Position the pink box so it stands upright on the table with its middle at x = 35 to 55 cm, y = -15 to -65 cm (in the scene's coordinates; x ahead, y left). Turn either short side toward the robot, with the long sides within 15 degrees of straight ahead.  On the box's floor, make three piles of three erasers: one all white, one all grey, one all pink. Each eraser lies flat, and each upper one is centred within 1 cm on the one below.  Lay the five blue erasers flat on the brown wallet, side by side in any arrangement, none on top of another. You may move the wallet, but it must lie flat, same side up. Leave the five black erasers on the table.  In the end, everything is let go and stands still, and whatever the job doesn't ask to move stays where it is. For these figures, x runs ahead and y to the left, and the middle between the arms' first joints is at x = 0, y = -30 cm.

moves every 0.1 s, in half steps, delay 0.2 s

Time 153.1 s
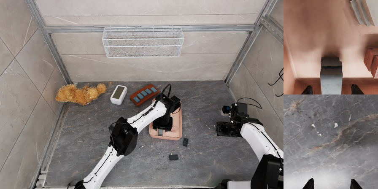C549 R605699356504592539600500491044 L527711365499600498599500486044

L504454505505500496500
L504424505507500493500
L497414498506502494500
L483432485501504498500
L464458468498510503500
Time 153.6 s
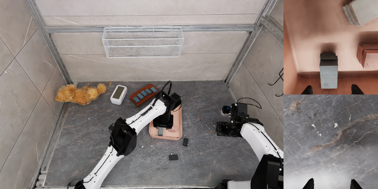C549 R605699356504592539600500491044 L528702366503600502599497486044

L456468461498512503500
L448478451499518502500
L452484456505520496500
L460492463506520494500
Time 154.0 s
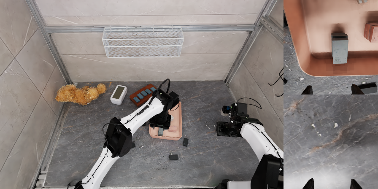C549 R605699356504592539600500491044 L521698360499600497598501482044

L462496467507522493500
L462498467507522493500
L454502460506524494500
L451498458506524494500
